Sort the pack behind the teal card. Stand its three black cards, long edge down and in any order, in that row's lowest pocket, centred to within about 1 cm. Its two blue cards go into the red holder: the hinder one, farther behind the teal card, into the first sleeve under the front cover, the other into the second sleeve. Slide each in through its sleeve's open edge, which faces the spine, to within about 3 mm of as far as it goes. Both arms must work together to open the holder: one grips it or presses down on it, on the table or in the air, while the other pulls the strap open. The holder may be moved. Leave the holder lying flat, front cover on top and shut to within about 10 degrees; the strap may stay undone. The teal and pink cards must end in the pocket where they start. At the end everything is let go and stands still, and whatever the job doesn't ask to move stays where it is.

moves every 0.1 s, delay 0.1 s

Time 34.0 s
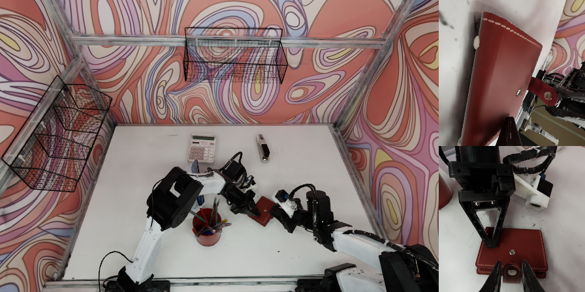C550 R551705343434557549559499581021 L542714340577550459552415494000

R515524485495503496500 L486536500502496517500
R513525487493503495500 L485536500502496517500
R512525488492504494500 L485536501502496517500
R512526489492504494500 L485536501502496517500
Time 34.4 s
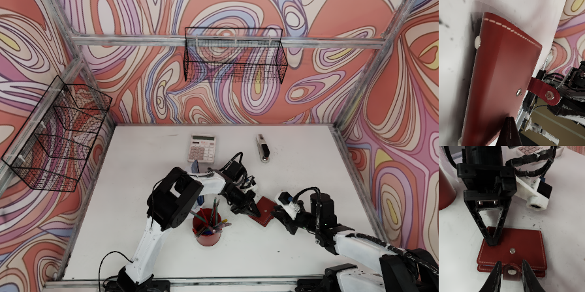C550 R553705342432553550558498581021 L542714340576550459552415494000

R512526489492504494500 L485536501502496517500
R513526489492504494500 L485536501502496517500
R512525489491504494500 L485536501502496517500
R510522491492504495500 L485535502502496516500
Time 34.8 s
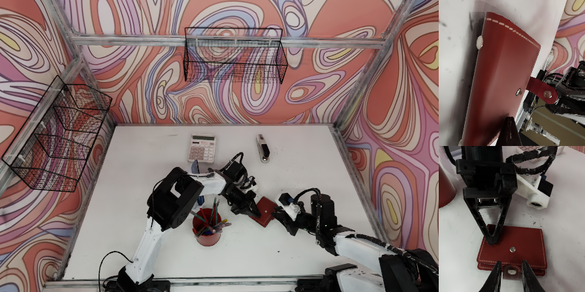C550 R553706341432554550558498581021 L543715340576551459553415493000

R508518493493503496500 L484534502501496516500
R507515494494503496500 L484532504502495515500
R506511496495503497500 L484531504502495515500
R506510496495503497500 L484531503502496515500
